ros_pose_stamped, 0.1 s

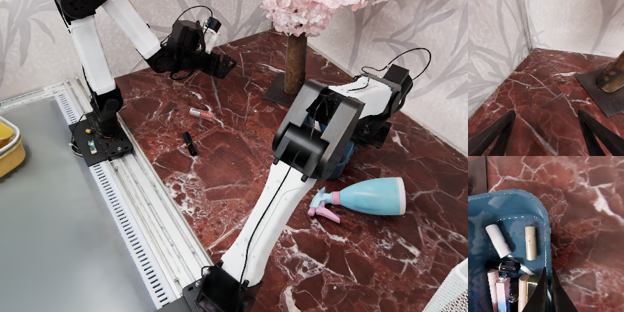R 509 -98 56, 29 35 -89, 51 -84 -17, 6. L 379 352 90, 86 30 -40, 32 -95 -2, 93. Camera -127 -553 738, 36 59 -72, 85 -52 0
right_pose: {position: {x: 0.5089, y: -0.0976, z: 0.0558}, orientation: {x: -0.941, y: -0.244, z: -0.191, w: 0.138}}
right_gripper: {position: 0.0059}
left_pose: {position: {x: 0.3789, y: 0.3525, z: 0.0897}, orientation: {x: -0.827, y: -0.129, z: -0.538, w: 0.099}}
left_gripper: {position: 0.0926}

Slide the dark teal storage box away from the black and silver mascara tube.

right_pose: {position: {x: 0.5111, y: -0.1008, z: 0.0560}, orientation: {x: -0.941, y: -0.243, z: -0.194, w: 0.135}}
right_gripper: {position: 0.0010}
left_pose: {position: {x: 0.3789, y: 0.3528, z: 0.0900}, orientation: {x: -0.827, y: -0.129, z: -0.538, w: 0.099}}
